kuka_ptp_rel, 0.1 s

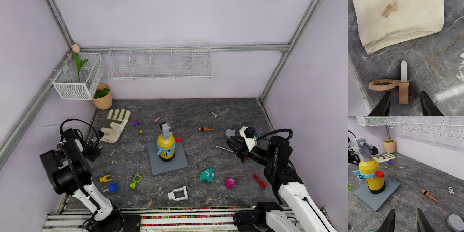R joints 1 45 28 -2 -42 -13, 271 -188 240, 70 68 -24, 70 -72 0, 31. L joints 34 106 57 -20 14 61, 344 482 24, 44 -2 -90, -45 -87 -20, 39. Camera -110 67 878, 63 -2 -77, -2 -100 0

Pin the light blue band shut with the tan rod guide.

R: GRIP(31.7)
L: PTP_REL {A1 0.11, A2 0.02, A3 -0.01, A4 -0.01, A5 0.04, A6 0.10}
L: GRIP(39.0)
